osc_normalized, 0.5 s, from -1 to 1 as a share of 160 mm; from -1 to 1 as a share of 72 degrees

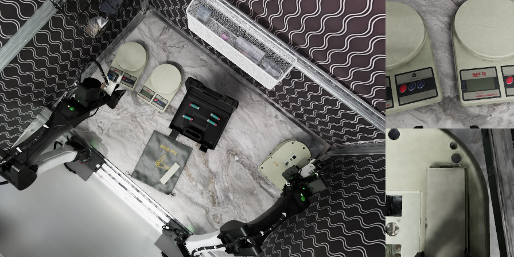R 552 -486 87, 50 -7 -86, -13 -99 0, 28. L 336 321 152, 70 1 -71, 1 -100 0, 35. Camera 309 -103 1096, 10 8 -99, 64 -77 0

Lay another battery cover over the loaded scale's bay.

[-0.002, 0.005, -0.006, 0.000, 0.000, 0.000, 0.50, 0.000, 0.000, 0.000, 0.000, 0.000, 0.000, 0.25]
